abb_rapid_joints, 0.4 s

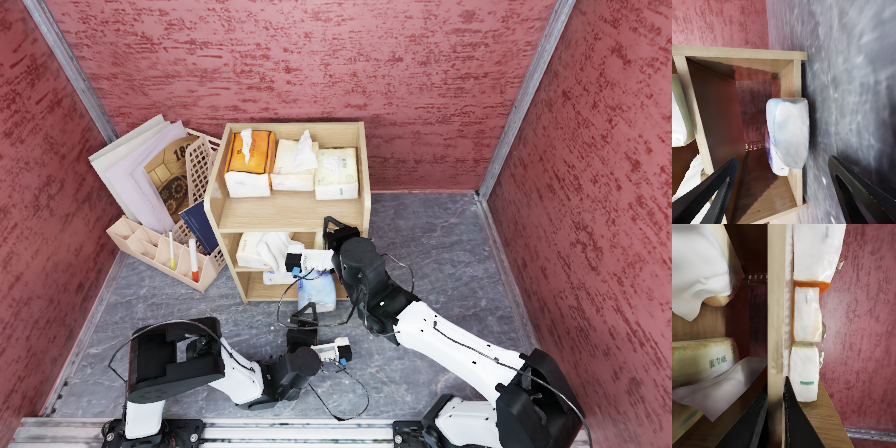R joints 43 71 48 17 22 -87, 349 -69 318, 93 35 -9, 9 4 100, 14. L joints -73 114 36 52 -57 66, 248 -22 68, 94 -21 -25, -25 3 -97, 93. Camera -139 -87 905, 64 1 -77, 1 -100 0
T_ROB_R: MoveAbsJ [43.1,71.4,48.2,17.3,21.9,-87.0], vmax, fine, tool0;
T_ROB_R: g_MoveTo 14.2;
T_ROB_L: MoveAbsJ [-72.7,114.4,36.1,52.0,-57.2,65.9], vmax, fine, tool0;
T_ROB_L: g_MoveTo 92.6;

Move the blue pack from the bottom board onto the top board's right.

T_ROB_R: g_MoveTo 10.1;
T_ROB_L: MoveAbsJ [-72.4,115.9,35.7,52.0,-57.2,66.8], vmax, fine, tool0;
T_ROB_L: g_MoveTo 93.0;
